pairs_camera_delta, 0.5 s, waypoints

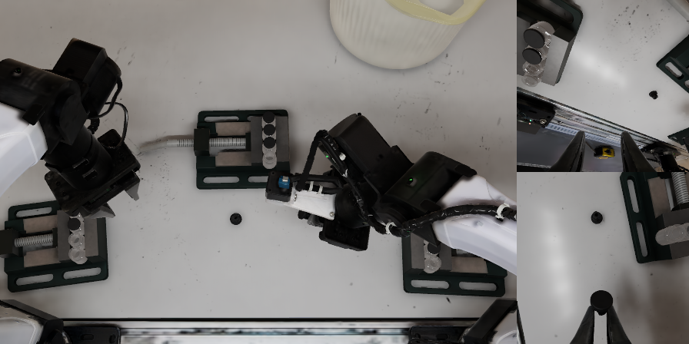R 81 62 821, -42 21 88, 19 -93 31, 10. L -182 38 770, 20 47 86, 80 -58 13, 32. Camera 878, -1 -33 -94

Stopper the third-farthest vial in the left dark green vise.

R: position x=-71 y=-5 z=-31 rotation rx=+5.5 ry=-9.7 rz=+17.4 grip=-10 | L: position x=+77 y=+2 z=-13 rotation rx=-12.4 ry=+4.5 rz=-17.7 grip=+1
